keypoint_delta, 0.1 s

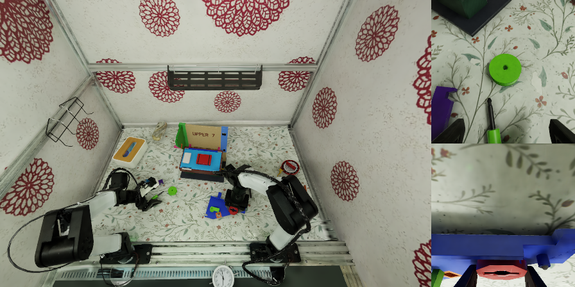R 82 849 309, -11 97 -22, 96 5 -27, 42. L -291 832 369, 65 67 36, 49 0 -87, 78. Camera 879, 0 77 64, 100 0 0

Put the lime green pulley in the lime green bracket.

R503512499551503487470497510 L509500512504496495505493505
